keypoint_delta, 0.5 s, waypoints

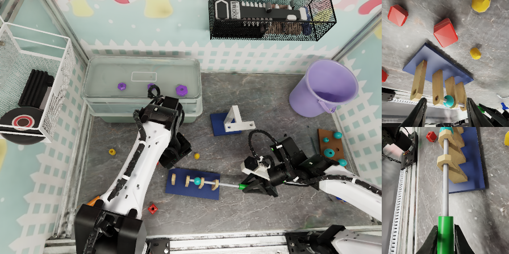R 236 666 70, -73 63 -26, 10 47 88, 19. L 1 623 152, 27 95 -16, 77 -11 62, 47. Camera 750, 6 91 40, 100 -7 0

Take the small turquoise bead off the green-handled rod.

R500500500502508516498491484 L493501486517489478561464452
